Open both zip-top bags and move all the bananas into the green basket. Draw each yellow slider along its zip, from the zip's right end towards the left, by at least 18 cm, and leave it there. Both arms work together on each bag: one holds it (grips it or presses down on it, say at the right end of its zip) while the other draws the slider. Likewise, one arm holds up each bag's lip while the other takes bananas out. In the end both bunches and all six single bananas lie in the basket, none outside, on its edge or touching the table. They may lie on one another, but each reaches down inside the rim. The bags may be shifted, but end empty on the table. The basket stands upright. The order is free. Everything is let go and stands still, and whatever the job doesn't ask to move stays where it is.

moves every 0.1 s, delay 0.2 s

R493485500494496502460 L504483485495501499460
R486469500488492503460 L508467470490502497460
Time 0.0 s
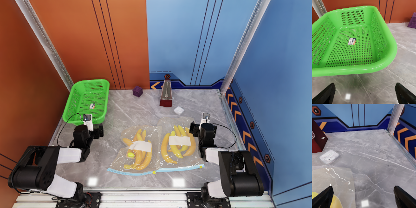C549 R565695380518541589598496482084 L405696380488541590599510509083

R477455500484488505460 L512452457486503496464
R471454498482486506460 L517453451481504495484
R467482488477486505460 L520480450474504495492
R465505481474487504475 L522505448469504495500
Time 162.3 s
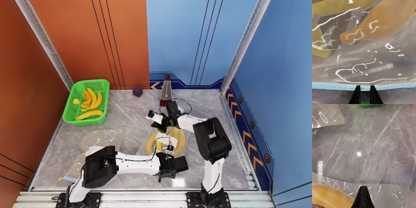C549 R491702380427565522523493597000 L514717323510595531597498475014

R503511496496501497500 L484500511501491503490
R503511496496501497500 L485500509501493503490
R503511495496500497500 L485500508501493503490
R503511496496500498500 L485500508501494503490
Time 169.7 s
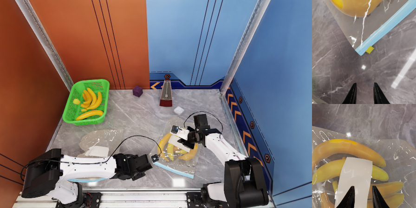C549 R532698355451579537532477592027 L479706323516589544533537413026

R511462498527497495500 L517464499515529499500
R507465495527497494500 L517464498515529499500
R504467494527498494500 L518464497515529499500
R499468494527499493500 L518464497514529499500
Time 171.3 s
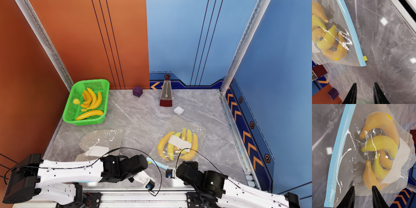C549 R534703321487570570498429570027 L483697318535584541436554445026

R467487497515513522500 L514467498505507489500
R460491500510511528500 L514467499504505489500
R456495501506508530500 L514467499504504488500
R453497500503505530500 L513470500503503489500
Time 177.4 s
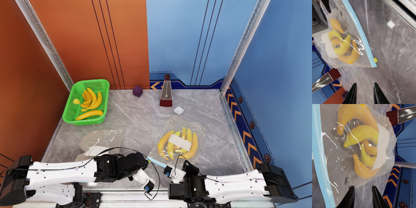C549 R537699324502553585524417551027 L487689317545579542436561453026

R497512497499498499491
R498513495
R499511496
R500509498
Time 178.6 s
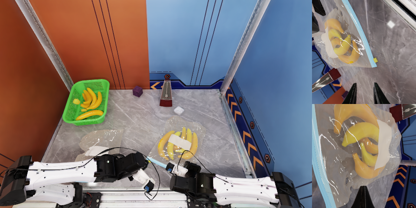C549 R538698325499562579535426558000 L487689317545579542436561453026

R492493494474490507500 L512507507505495498500
R490493495474489509500 L523514513509490497500
R487495494480488509500 L524514513509490497500
R485495494480487510500 L527512517511487494500
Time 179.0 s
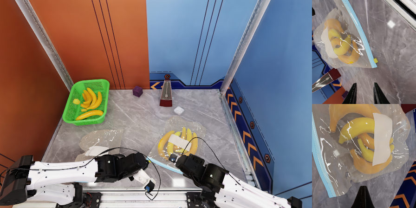C549 R541693327497579562542445572000 L490693318542579545436561453026

R484493495479487512500 L531506521515484490500
R488489500478490514500 L536508522517482487500
R486486502478490515500 L534510522518481487500
R483491498484488514500 L524501518514485488500
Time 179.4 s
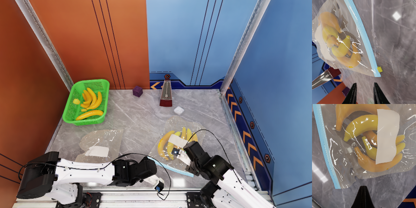C549 R542691328491589545545463581000 L498702322537572559443567453026

R482494494490488511500 L521497517514485487500
R484497492495490509500 L519495515514486487500
R486495494498492507500 L518500513513487488500
R488495497499494507500 L511501510510490491500
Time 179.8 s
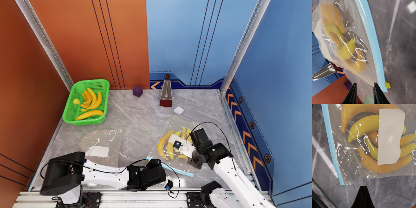C549 R541691328485593534543475587000 L504705326534562570453576456026

R489494498500495506500 L508499509509491492500
R491495499500497505500 L508497508509492492500
R494496500501498504500 L508499506508492493500
R497498500 L506501505507493494500
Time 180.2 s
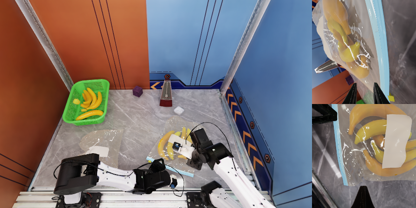C549 R539690327479593532540478589000 L507708328532554578460582459026

L505501505507493494500
L505501505507493494500
L504501505507493494500
L502499503506495495500
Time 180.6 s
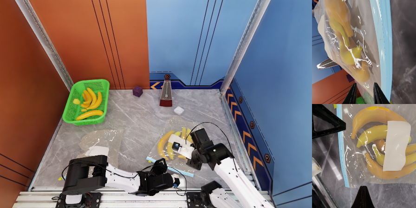C549 R538690327477592532539479590000 L509710329530550581464585461026

L501496503504496496500
L500495502503497497500
L500496502503497497500
L499496501503498498500
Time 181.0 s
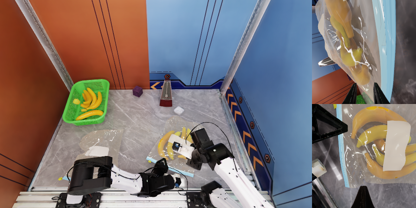C549 R538690327477592532539479590000 L509710330529547583467586462026

L500497501502498498500
hold
hold
hold
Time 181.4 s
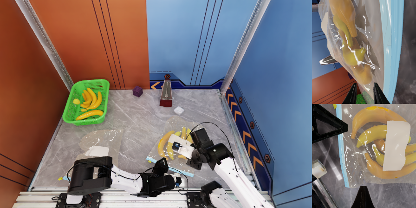C549 R538690327477592532539478589000 L510709330528545584469588463026

hold
hold
hold
L491491492497505502500
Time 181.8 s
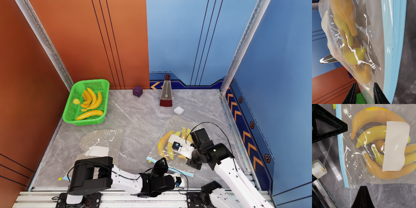C549 R538689327477592532539478589000 L508709330528546584468587463026

L483483483493510504500
L481483483493511504500
R499504497506500496528 L481477482490514505500
R498507494513501493528 L480481482489517507500
R496509491518501491518 L475485481487519511500
R499508494521504490500 L474486482486521512500
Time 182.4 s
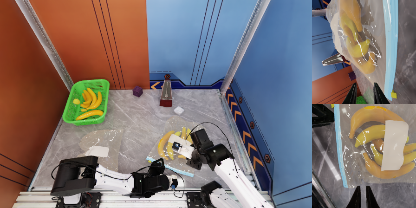C549 R537691325479590538534470589027 L504700324538552577463584461026

R502507499522507490500 L475488483485522512500
R504507502523510490500 L473493485485522513500
R506505503525511491500 L472496484485523514500
R506503504527512492500 L472496482484524514500
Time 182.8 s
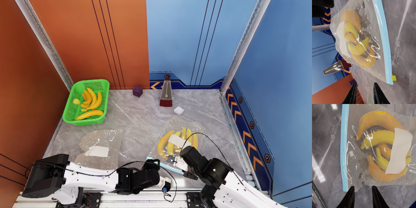C549 R534695320486583555524449583027 L499692321547562562452578459026

R506503503528512493500 L472496480484524514500
R507504502528512492500 L473492479484524513500
R507510499527512493500 L482494481488519509500
R506512497526511496500 L489496485491514506500
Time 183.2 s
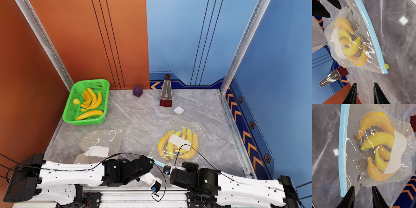C549 R532699318493571570518432571027 L492690319549573547439567459026

R506507500520509501500 L492501487494509504500
R504506502514508506500 L494500491496506503500
R502505503509506509500 L496498495497505501500
R500509501507503505500 L497496496498504500500
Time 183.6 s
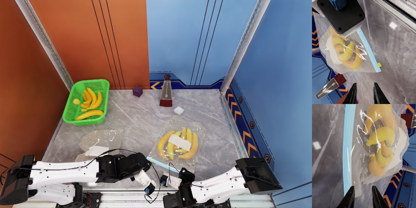C549 R533705316503559581516420557027 L490689316549578539432562461026

R500509500506501503500 L498495497498503499500
R500507502505501503500 L499495498
R501505503505500502500 L500497499
R502505504505500501500
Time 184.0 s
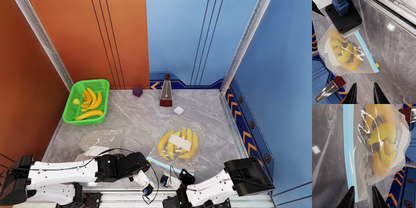C549 R533709315504557582521419555027 L489689315550579536431561462026

R502504505505499500500
R502504506504499500500
R502503506504499500500
R502501505505499498500
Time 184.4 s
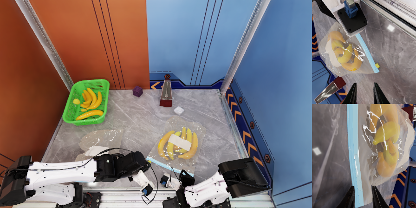C549 R533712316503557582523420555027 L489688315550579535430561462026

R503498505505498497500
R504496505505498497500
R504495504505498498500
R504494504505499497500
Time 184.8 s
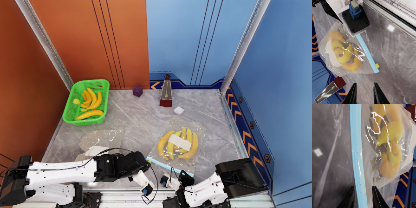C549 R533714316502557582524420555027 L489688315550579535430561462026

R503494504505499497500
R504495504504499497500
R504496503503500498500
R504497502
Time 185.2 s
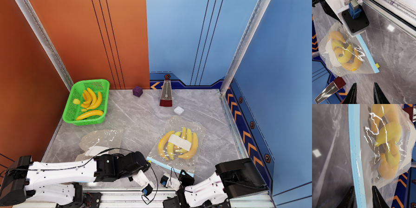C549 R533713317502555584523418553027 L489688315550579535430561462026

R503499501
R502500500
hold
hold
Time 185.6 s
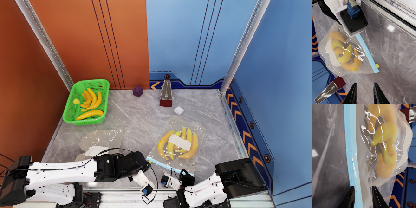C549 R534712317503553585522417551027 L489688315550579535430561462026

hold
hold
R500504502
R501507505499501499500
R500507507
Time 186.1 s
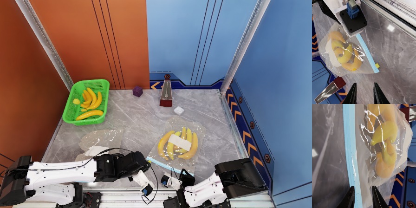C549 R534712317503553585522417551027 L489688315550579535430561462026

R498506507
R498506506
R498505506
R499505505498499502500
